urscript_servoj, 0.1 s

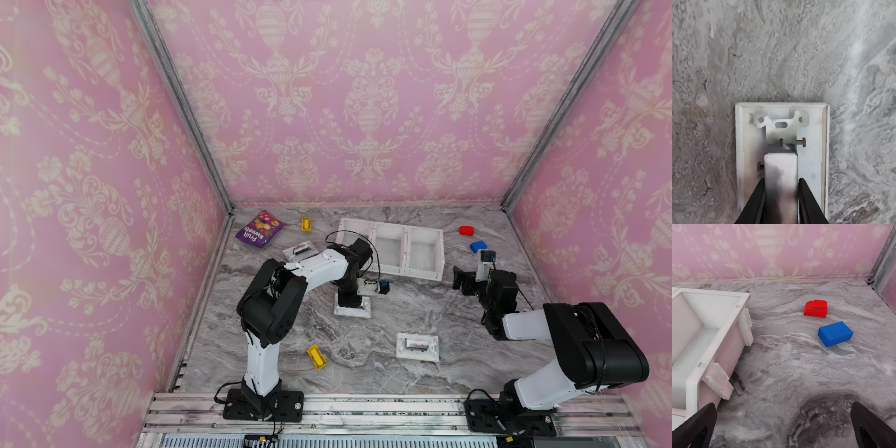R joints 3 91 20 48 2 2, 383 -288 91, 92 2 -39, 2 -100 -1, 93. L joints -35 109 74 -49 8 53, 283 79 45, 0 -17 -99, -100 -3 1, 21. Camera -134 88 897, 65 5 -76, 5 -100 -3
servoj([0.0606, 1.5798, 0.3506, 0.8413, 0.0391, 0.0332]) # right
rq_move(0) # right
servoj([-0.6086, 1.9062, 1.2895, -0.8588, 0.1427, 0.9285]) # left
rq_move(198) # left

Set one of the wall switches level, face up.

servoj([-0.6097, 1.9015, 1.2945, -0.8628, 0.1426, 0.9277]) # left
rq_move(255) # left
